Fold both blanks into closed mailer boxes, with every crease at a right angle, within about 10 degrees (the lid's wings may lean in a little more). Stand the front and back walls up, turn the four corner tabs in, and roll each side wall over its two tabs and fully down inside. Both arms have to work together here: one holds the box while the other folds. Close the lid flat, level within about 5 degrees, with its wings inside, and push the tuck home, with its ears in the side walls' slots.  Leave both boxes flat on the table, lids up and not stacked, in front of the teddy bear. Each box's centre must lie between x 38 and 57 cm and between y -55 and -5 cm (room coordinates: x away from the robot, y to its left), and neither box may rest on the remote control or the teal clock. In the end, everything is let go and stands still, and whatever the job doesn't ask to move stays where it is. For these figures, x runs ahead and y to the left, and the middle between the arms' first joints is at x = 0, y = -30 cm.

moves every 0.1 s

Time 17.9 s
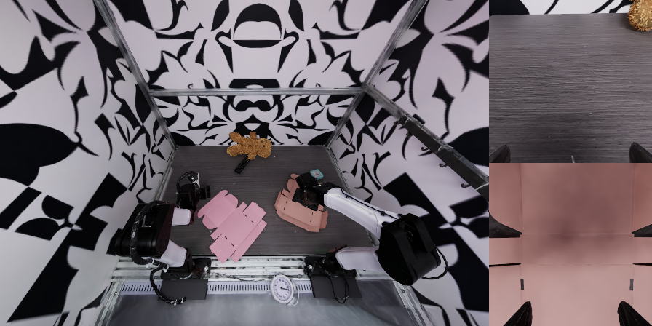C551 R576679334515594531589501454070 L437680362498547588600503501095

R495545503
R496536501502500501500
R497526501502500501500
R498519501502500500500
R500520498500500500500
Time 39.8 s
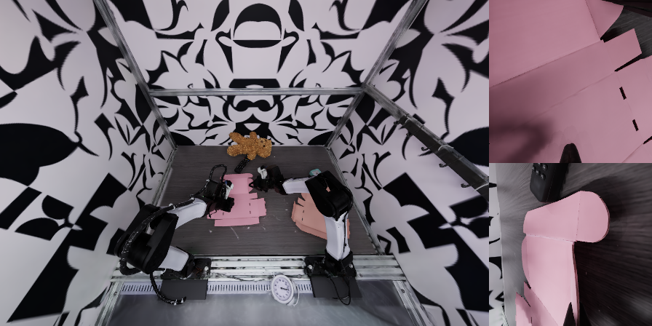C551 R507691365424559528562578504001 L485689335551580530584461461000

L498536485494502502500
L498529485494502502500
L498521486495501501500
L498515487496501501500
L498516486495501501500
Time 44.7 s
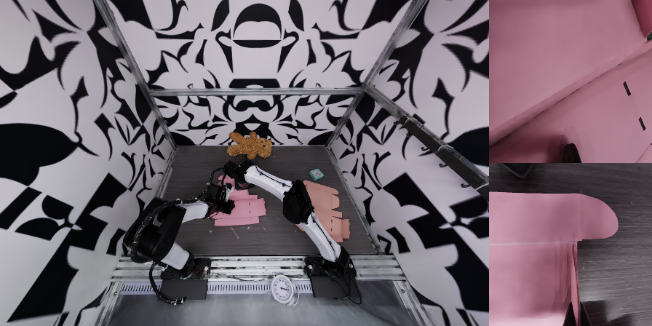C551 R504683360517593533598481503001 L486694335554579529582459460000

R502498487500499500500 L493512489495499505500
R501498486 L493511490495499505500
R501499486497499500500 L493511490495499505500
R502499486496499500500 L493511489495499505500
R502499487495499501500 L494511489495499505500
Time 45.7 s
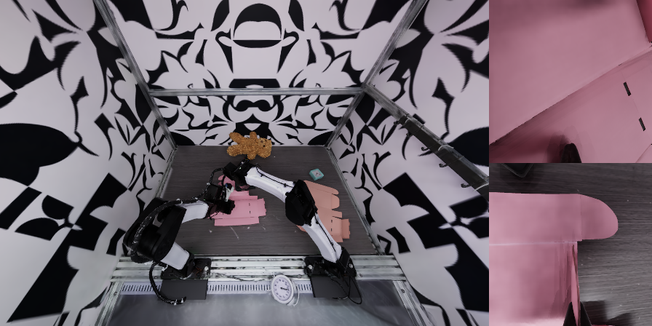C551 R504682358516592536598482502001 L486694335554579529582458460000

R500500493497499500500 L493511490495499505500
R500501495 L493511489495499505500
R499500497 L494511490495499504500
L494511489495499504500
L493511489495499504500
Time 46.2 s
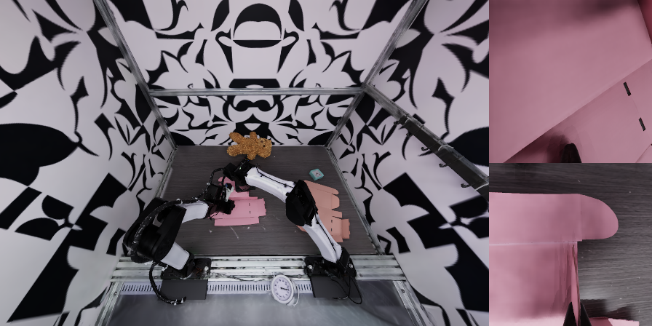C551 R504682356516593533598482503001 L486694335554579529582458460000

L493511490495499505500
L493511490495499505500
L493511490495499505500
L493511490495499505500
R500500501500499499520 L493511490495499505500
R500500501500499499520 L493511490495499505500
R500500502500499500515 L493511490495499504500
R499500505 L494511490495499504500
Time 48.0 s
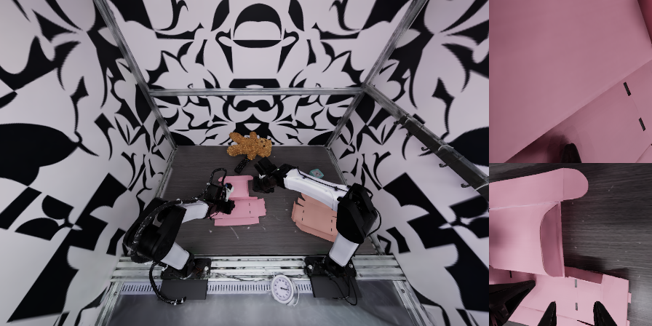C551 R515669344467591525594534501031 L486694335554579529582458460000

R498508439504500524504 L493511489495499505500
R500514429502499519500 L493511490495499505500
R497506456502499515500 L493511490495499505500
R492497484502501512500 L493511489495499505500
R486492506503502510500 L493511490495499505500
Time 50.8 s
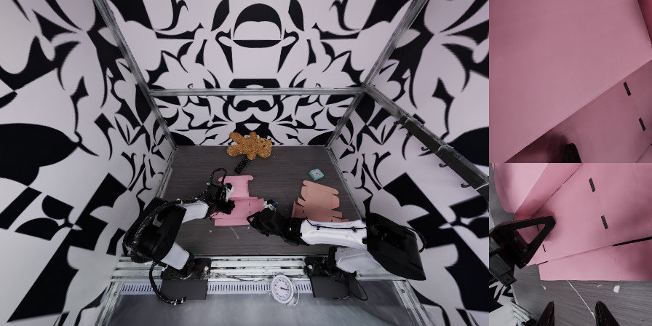C551 R504678308439567542561574470034 L486694335554579529582458460000

R453492489503525533500 L493511490495499505500
R450517496505513522500 L493511490495499505500
R467526505505508512500 L493511490495499504500
R480516509504505509500 L493511490495499504500
R484497510505504511500 L493511490495499505500
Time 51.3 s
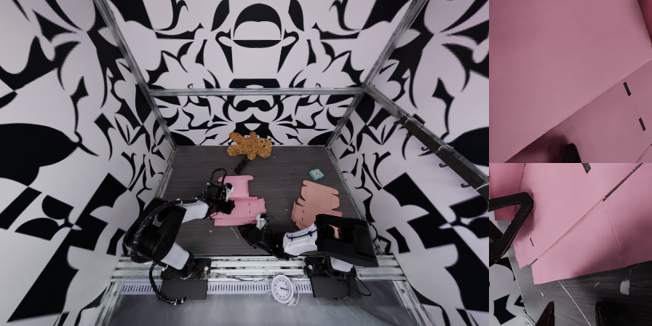C551 R495692303438561549550579464034 L486694335554579529582458460000

R500500500500500500500 L493511490495499505500
R500500500 L493511490495499505500
R505501499499500497500 L493511490495499505500
R504501499 L493511490495499505500
R504501499 L493511490495499505500
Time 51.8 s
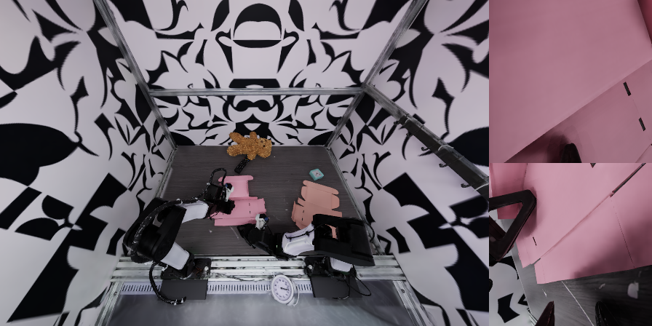C551 R493692303436560549548580465034 L486694335554579529582458460000

R504501500 L494511490495499504500
R499500506502502501500 L494511490495499504500
R494500511504504504500 L493511489495499505500
R494502513503503503500 L493511490495499505500
R496504516503502501500 L493511490495499505500
R498505518 L493511490495499505500
R499505519 L493511490495499505500
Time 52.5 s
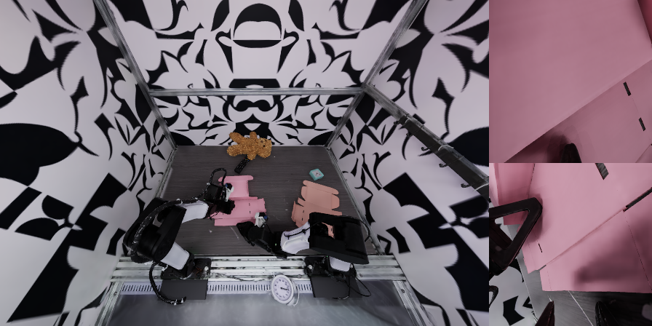C551 R492692307435557551545582465034 L486694335554579529582458460000

R500508518501501497500 L493511490495499504500
R503511517500501495500 L494511489495499504500
R510510513497504491490 L493511489495499505500
R517508511495507488490 L493511490495499505500
R514501513495514487494 L493511489495499505500
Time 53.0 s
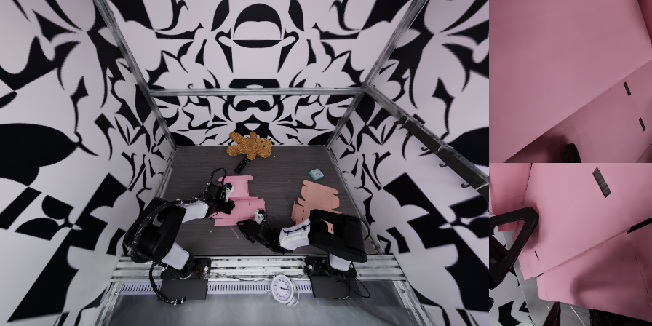C551 R493693309438562549548579461025 L486694335554579529582459460000

R509493515496520487500 L493511489495499505500
R503488516496505489500 L493511489495499505500
R498483517497489492500 L493511489495499504500
R497479527498490497500 L494511489495499504500
R496476537501498499500 L493511489495499505500
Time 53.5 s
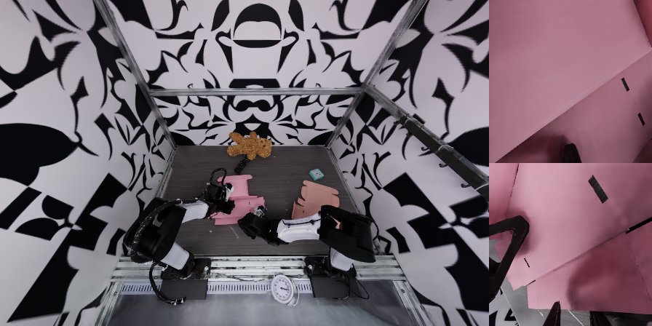C551 R494692311446575539559567454024 L486694335554579530582459460000

R493478533504503500500 L493511489494499505500
R492479528506504502500 L494511488494500504500
R501478514504504498500 L495510489495500504500
R510477503501504493500 L495510489495500504500
R518468501499500488505 L495510489495500504500
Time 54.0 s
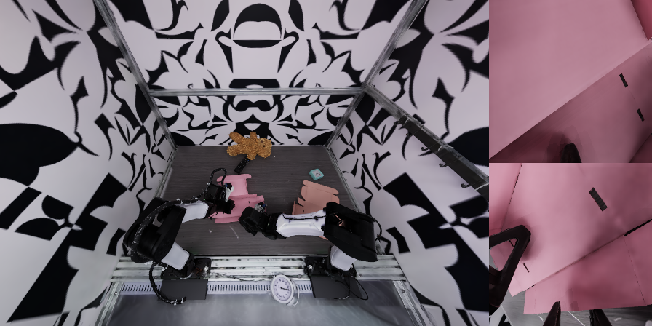C551 R495690313451579537563561452024 L485694335554579530582459460000

R521460501497496486505 L495510489495500504500
R523466511502481484494 L495510489495500504500
R527479518506467482491 L495510489495500504500
R534495520508459478484 L495510489495500504500
R535500518508455477489 L495510489494500504500
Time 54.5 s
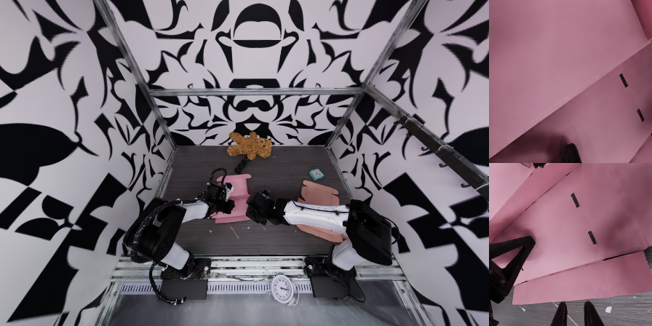C551 R507681319462589527584545471013 L485694335554579530582459460000

R527494521508460481484 L495510489494500504500
R522491527508467485490 L495510489495500504500
R513493520506478490500 L495510489495500504500
R505498510503485494500 L495510489495500504500
R500501502501491496500 L495510489494500504500
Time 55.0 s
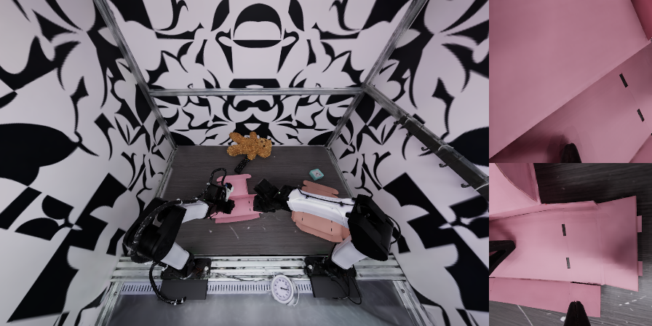C551 R515679326469592522595532499000 L485694335554579530582459460000

R497500501501494498500 L495510489495500504500
R495497503502497500500 L495510489495500504500
R494496505 L495510489495500504500
R494497505 L495510489495500504500
R496498504 L495510489495500504500
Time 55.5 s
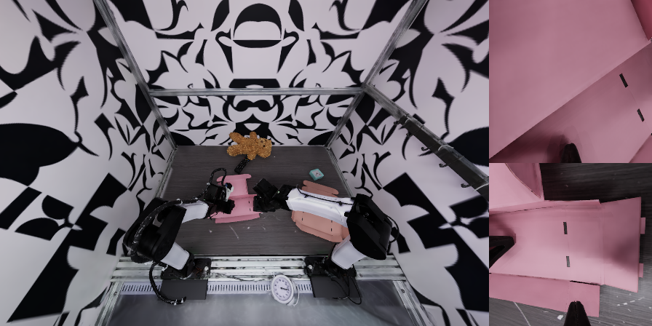C551 R515679326469593521595531503000 L485694335554579530582459460000

R498499502 L495510489495500504500
R498499501 L495510489495500504500
R498499501 L495510489495500504500
R499499501 L495510489495500504500
R499499501 L495510489495500504500
L495510489494500504500
L495510489495500504500
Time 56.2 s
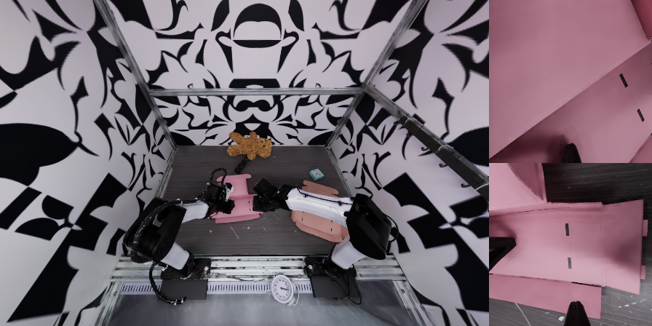C551 R514679327469593521595531504000 L485694335554579530582459460000

L495510489495500504500
L495510489495500504500
L495510489495500504500
R486489488507503523530 L495510489495500504500
R472477476514505546530 L495510489495500504500
R471481471508517548522 L495510489495500504500
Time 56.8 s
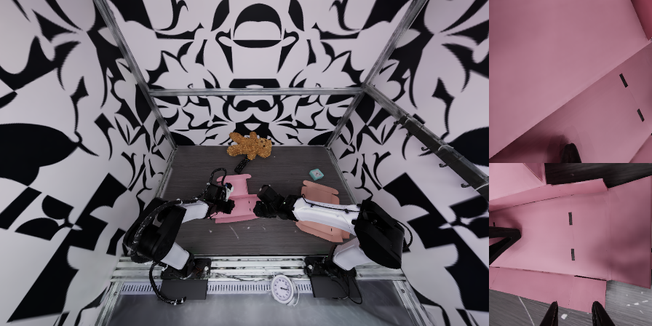C551 R514681322459587526591541504028 L485694335554579530582459460000

R464479482500528544500 L495510489495500504500
R455476497495534541500 L495510489495500503500
R462482498492537537500 L495510489495500503500
R468492493491534533500 L495510489495500504500
R471497490491531530500 L495510489495500504500
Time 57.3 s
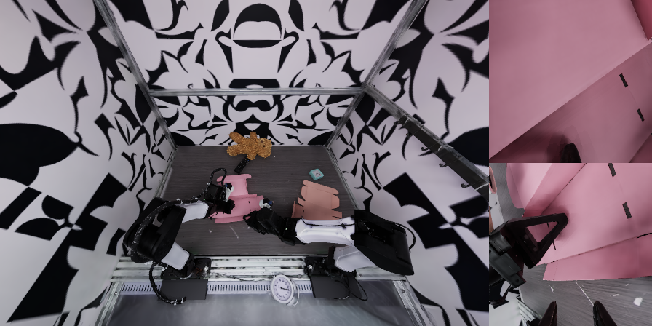C551 R499679311436564542559576474030 L485694335554579530582459460000

R476503494496520523505 L495510489495500504500
R481508500501510516500 L495510489495500504500
R486513505503505510500 L495510489495500504500
R488516505504503507500 L495510489494500504500
R493516506503501505500 L495510489495500504500
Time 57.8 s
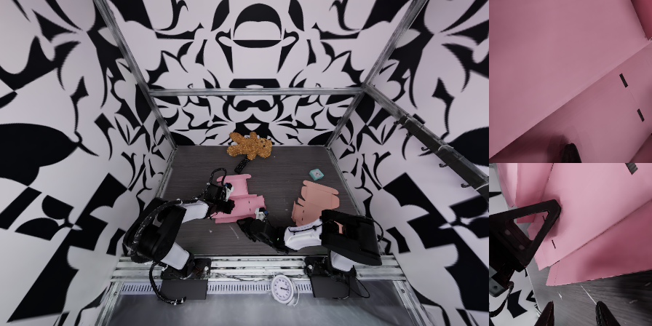C551 R493686309433557547547582467034 L485694335554579530582459460000

R497516508502500502500 L495510489495500504500
R499508513 L495510489495500504500
R499504517501499501500 L495510489495500504500
R500501520501500500500 L495510489495500504500
R499502521 L495510489495500504500
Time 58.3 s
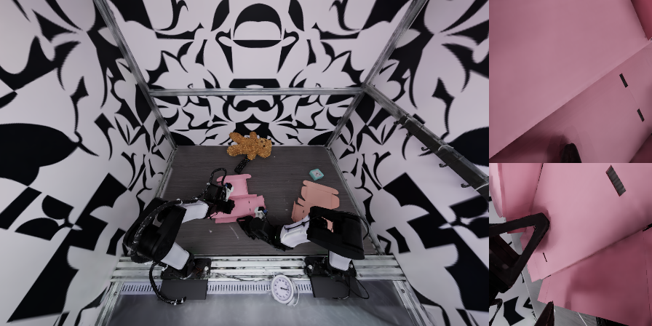C551 R492691313433557548546582467034 L485694335554579530582459460000

R506504513498502495489 L495510489495500504500
R513507506496504491489 L495510489495500504500
R510501502494510490493 L495510489495500504500
R505493503494516489500 L495510489495500503500
R500488506494501490500 L495510489495500503500
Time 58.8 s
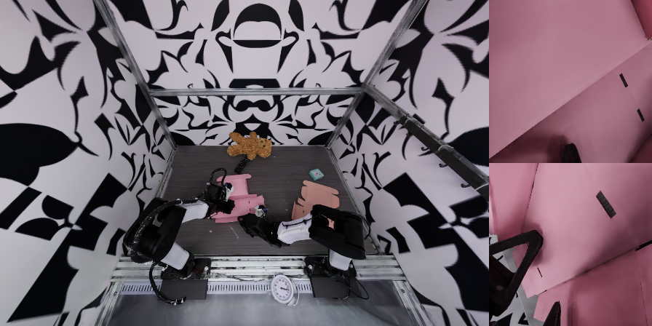C551 R493693315441564550549577459024 L485694335554579530582459460000

R497485507494484492500 L495510489495500504500
R501486517495486494500 L495510489495500504500
R500485525497494495500 L495510489495500504500
R498488515499498497500 L495510489495500504500
R499490509 L495510489494500503500
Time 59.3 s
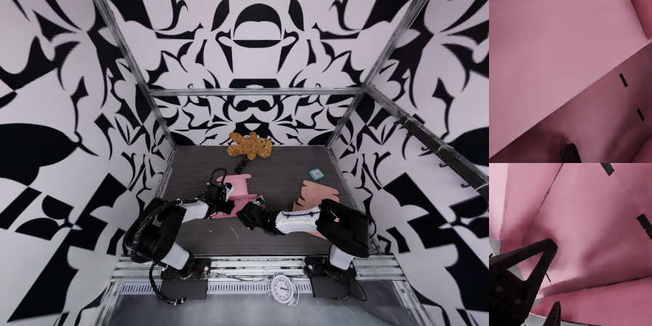C551 R492689320443572540557570457024 L485694335554579531582460460000

R508488498499498495500 L495510489494500504500
R517487487496498489500 L495510489495500504500
R525476487494495485506 L495510489495500504500
R529468491493491482506 L495510489494500504500
R530475503499477480494 L495510489494500504500
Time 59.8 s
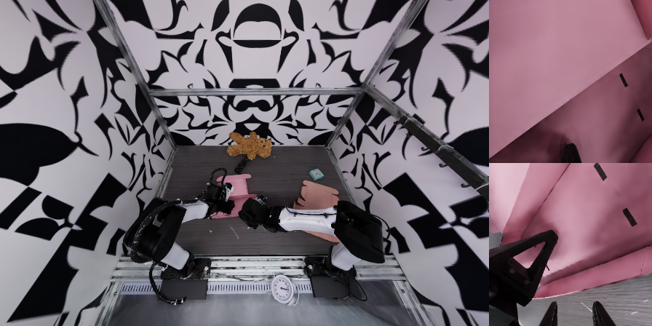C551 R495683318450579536565562456029 L485694335554579531582460460000

R534488511505465478490 L495510489494500504500
R543504515507458475484 L495510489494500504500
R545509513507455473489 L495510489495500504500
R536502517507460478484 L495510489495500504500
R530500523506467481489 L495510489494500504500
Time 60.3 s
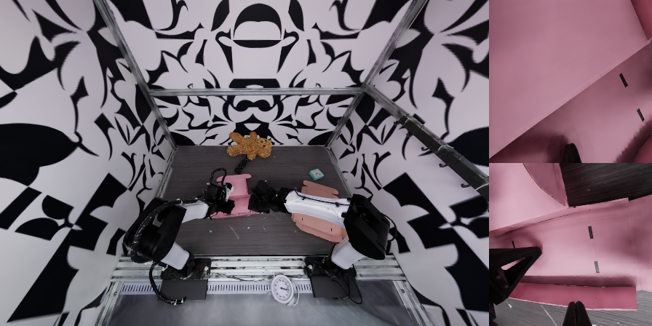C551 R508678329460588525590542494001 L485694335554579531582460460000

R521504513503477487500 L495510489494500504500
R515507502500485491500 L495510489494500504500
R510507493498490494500 L495510489495500504500
R506506493497494496500 L495510489495500504500
R505505495497496497500 L495510489494500504500
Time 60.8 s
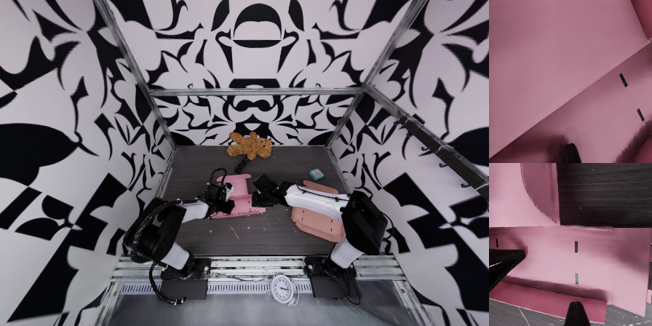C551 R513678332465591523594534509000 L485694335554579531582460460000

R504504496497498498500 L495510489494500504500
R502503497 L495510489495500504500
L495510489495500504500
L495510489494500504500
L495510489494500504500
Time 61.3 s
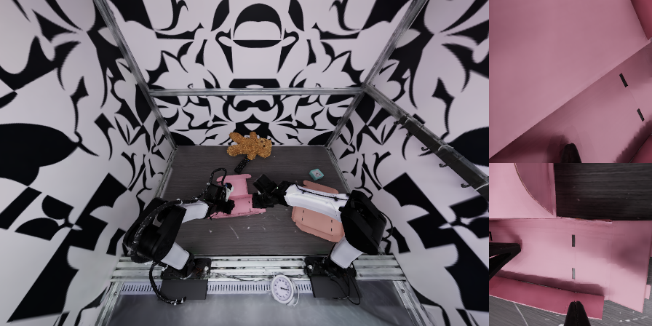C551 R513679330466592520594533510000 L485694335554579531582460460000

L495510489495500504500
R503520512500499489500 L495510489495500504500
R506541523500498477500 L495510489494500504500
R503544522500498481500 L495510489494500503500
R504536512501499489500 L495510489495500504500
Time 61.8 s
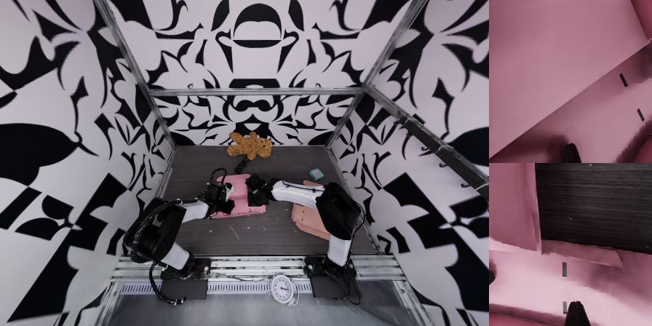C551 R511690336478596517597520512000 L485694335554579531582460460000

R508522500501500495500 L495510489495500504500
R507517500501501498500 L495510489494500504500
R508516498 L495510489494500504500
R508515497500501497500 L495510489495500504500
R510485490501503499500 L495510489495500504500
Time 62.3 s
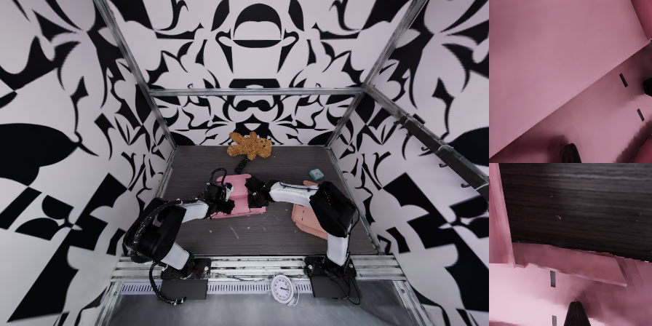C551 R512694336480597516598519512000 L485694335554579531582460460000

R512456484501505500500 L495510489495500504500
R505454475510508503500 L495510489494500504500
R494458470519510506500 L495510489495500504500
R487479456521508505500 L495510489495500504500
R485495453519507504500 L495510489495500504500
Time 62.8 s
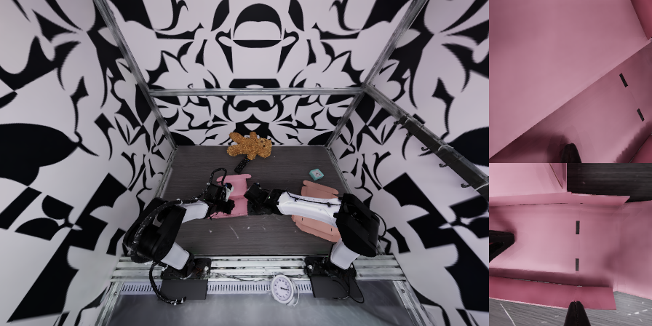C551 R510682325477593527597521512000 L485694335554579531582460460000

R492509471513505503500 L495510489494500504500
R497515490508503503500 L495510489494500504500
R502511512506504503500 L495510489494500504500
R503508521504504501500 L495510489495500504500
R504506522503504500500 L495510489495500504500
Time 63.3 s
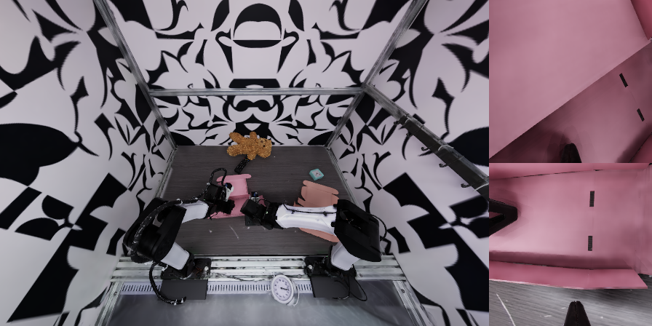C551 R507687317476591534597521514000 L485694335554579531582460460000

R504504520503503499500 L495510489495500504500
R499499514503502501500 L495510489495500504500
R497496510504501502500 L495510489494500504500
R498499494501499501500 L495510489494500503500
R499503480498498501500 L495510489495500504500
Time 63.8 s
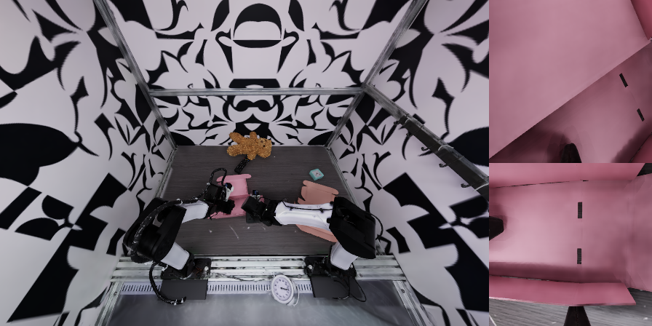C551 R508689320478592534597519512000 L485694335554579531582460460000

R507503479486495503500 L495510489495500504500
R516504479474492505500 L495510489495500504500
R522505498480495504500 L495510489494500504500
R524504514491498502500 L495510489494500504500
R513502518 L495510489495500504500
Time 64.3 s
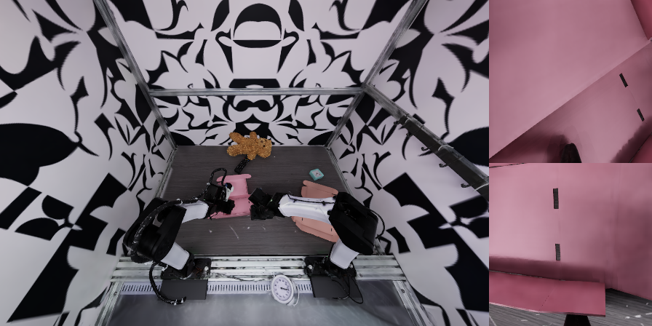C551 R514691321474595516596524511000 L485694335554579531582460460000

R508502520500498500500 L495510489495500504500
R499501521 L495510489494500504500
R492501523500501500500 L495510489495500504500
R487501516 L495510489495500504500
R487501510 L495510489495500504500
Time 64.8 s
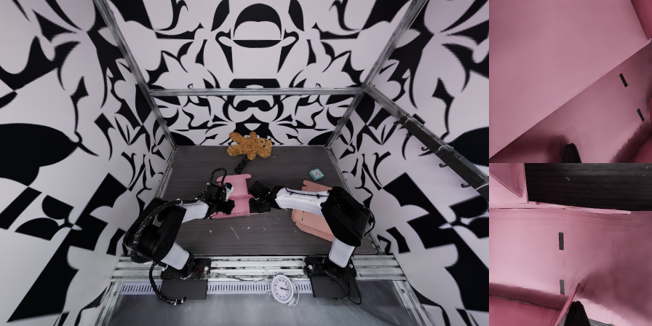C551 R512691329473595517596525511000 L485694335554579531582460460000

R490502505 L495510489495500503500
R492502502 L495510489494500504500
R498503497498500498500 L495510489494500504500
R504504493497500496500 L495510489495500504500
R506483494499500498500 L495510489495500504500
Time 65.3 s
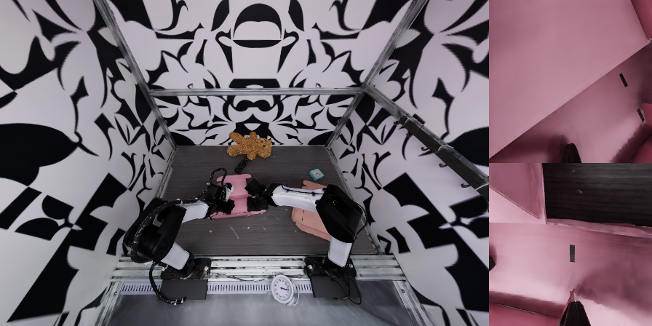C551 R509691331473595516596525511000 L485694335554579531582460460000

R505462497500501500500 L495510489494500504500
R503463499 L495510489495500504500
R501467500502500502500 L495510489495500504500
R502481498 L495510489494500504500
R504492496 L495510489495500503500
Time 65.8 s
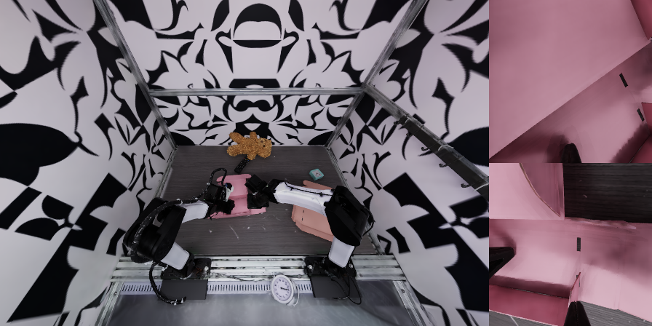C551 R509684331474595515596525511000 L485694335554579531582460460000

R504493496 L495510489495500504500
R502493497 L495510489495500504500
R501493498 L495510489494500504500
R501493499 L495510489494500504500
R501497500 L495510489495500504500
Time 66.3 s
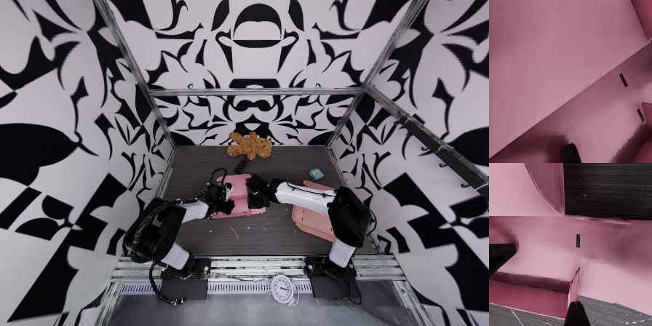C551 R510682330474595515596525511000 L485694335554579531582460460000

L495510489495500504500
R502503499 L495510489495500503500
R502503499 L495510489494500504500
R502503499 L495510489495500504500
R502503499 L495510489495500504500
R501503499 L495510489494500504500
L495510489495500504500
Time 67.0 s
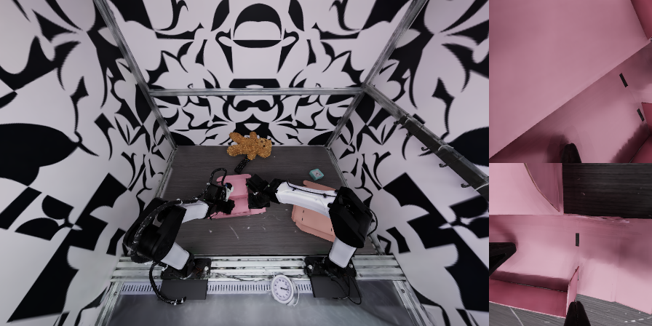C551 R510682330474595515596525511000 L485694335554579531582460460000

L495510489495500504500
L495510489494500504500
R504502509494497498500 L495510489495500504500
R507503518487494496500 L495510489495500504500
R506502531484494496500 L495510489495500504500
R505504538483494496500 L495510489494500503500
R504505537484495497500 L495510489494500503500
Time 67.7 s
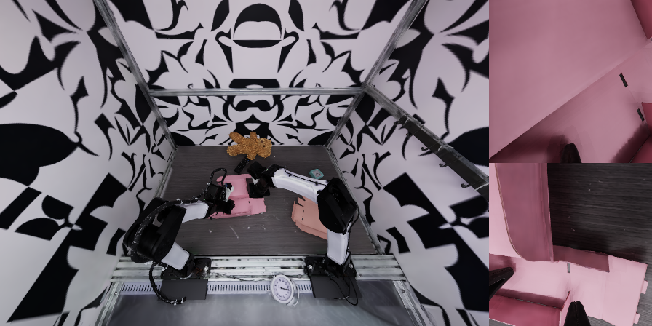C551 R511681343476597505597523511000 L485694335554579531582460460000

R500505538484495498500 L495510489495500504500
R494507530490497500500 L495510489495500504500
R489510521495498501500 L495510489494500504500
R492519505497498501500 L495510489494500504500
R491524500498498501500 L495510489495500504500
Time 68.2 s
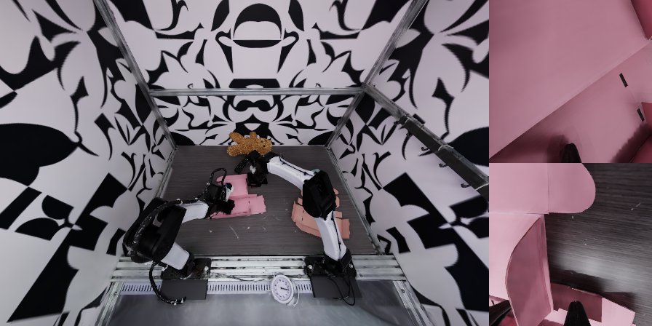C551 R510682356475597500596525510000 L485694335554579531582460460000

R493527499 L495510489495500504500
R495531497 L495510489494500504500
R500530492497499501500 L495510489495500503500
R504526488 L495510489495500504500
R505518481 L495510489494500504500
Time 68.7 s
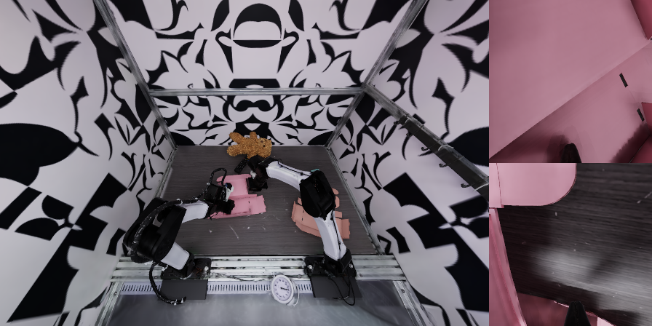C551 R512692353477597497597523510000 L485694335554579531582460460000

R503506478499500502500 L495510489494500504500
R495492479501500504500 L495510489495500503500
R489488476501500503500 L495510489495500504500
R485491480501500503500 L495510489495500504500
R485494484 L495510489495500504500
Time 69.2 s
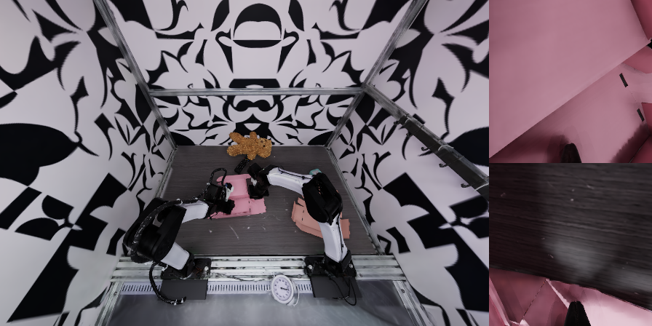C551 R512693343477597496597523512000 L485694335554579530582460460000

R483493494502502504500 L495510489495500504500
R482492501503502506500 L495510489495500504500
R499469493508504511520 L495510489495500504500
R517448482512505517520 L495510489495500503500
R516449484510505515515 L495510489495500503500
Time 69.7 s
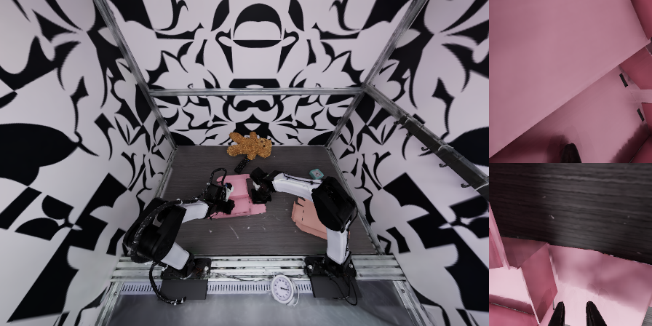C551 R516688335472596501595528511019 L485694335554579530582460460000

R499459500509503513500 L495510489495500504500
R487482514506502509500 L495510489495500504500
R492502508500502504500 L495510489495500504500
R494504505499502503500 L495510489495500504500
R495505504498501502500 L495510489495500504500
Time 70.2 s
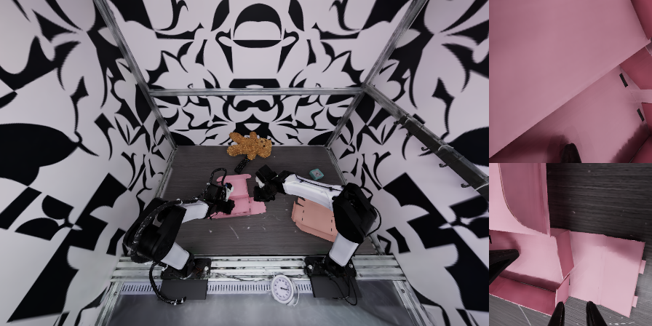C551 R515679336464593509593535512019 L485694335554579530582460460000

R496504504 L495510489494500504500
R497503503 L495510489495500504500
R497498503 L495510489495500504500
R496495503 L495510489495500504500
R497495503 L495510489494500504500
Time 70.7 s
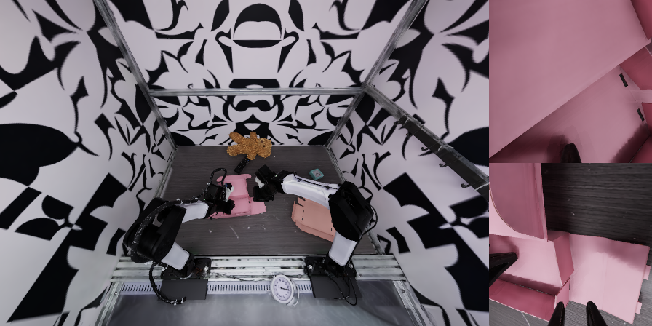C551 R514681337463593507593536510019 L485694335554579530582460460000

R499497501 L495510489495500504500
L495510489495500504500
L495510489495500504500
L495510489495500503500
R501489500501498517521 L495510489495500504500
R502478501501495534521 L495510489495500504500
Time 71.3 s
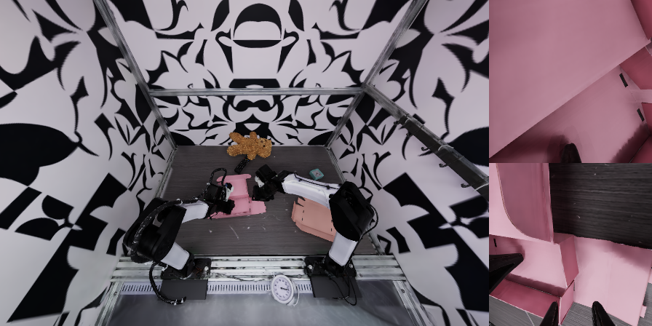C551 R513680338460592507592539511028 L485694335554579530582460460000

R514473501501495541531 L495510489495500504500
R518465503504494544521 L495510489495500504500
R516487504505494538511 L495510489495500503500
R516513501503493532500 L495510489495500504500
R509525497501494519500 L495510489495500504500
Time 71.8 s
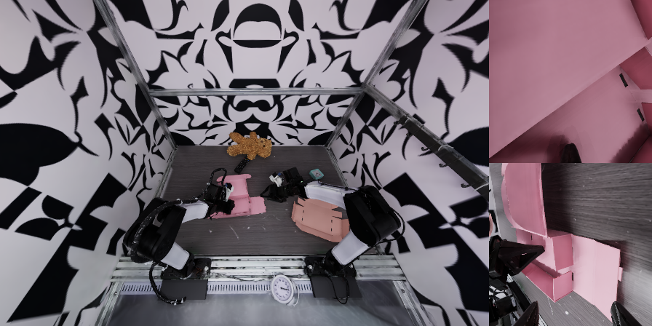C551 R527681340425566507566575505059 L485694335554579530582460460000

R503526495499496508500 L495510489495500504500
R496516495501496504500 L495510489494500504500
R494511495503496503500 L495510489495500504500
R495516493501497502500 L495510489495500504500
R496520490 L495510489495500504500
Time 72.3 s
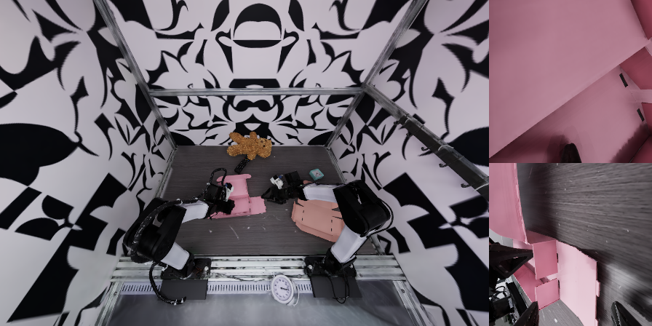C551 R527687341422562507563578505059 L485694335554579530582460460000

R490516489498498501500 L495510489494500504500
R483510489 L495510489495500504500
R478505489 L495510489495500504500
R478504490 L495510489495500504500
R479505493 L495510489495500504500
